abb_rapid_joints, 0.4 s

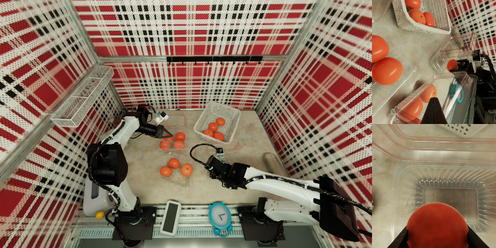R joints 57 76 43 -38 26 52, 208 -120 90, 53 -1 -85, 1 -100 2, 61. L joints -3 106 88 -66 59 23, 352 145 204, 0 -86 -51, -49 -44 75, 0. Camera -51 54 796, 64 0 -77, -1 -100 0
T_ROB_R: MoveAbsJ [56.7,75.8,43.1,-38.4,26.4,51.6], vmax, fine, tool0;
T_ROB_R: g_MoveTo 60.8;
T_ROB_L: MoveAbsJ [-2.9,106.1,87.9,-66.2,58.9,23.1], vmax, fine, tool0;
T_ROB_L: g_MoveTo 0.0;

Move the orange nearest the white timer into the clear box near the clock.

T_ROB_R: MoveAbsJ [57.0,79.1,39.7,-31.2,27.1,51.7], vmax, fine, tool0;
T_ROB_R: g_MoveTo 53.7;
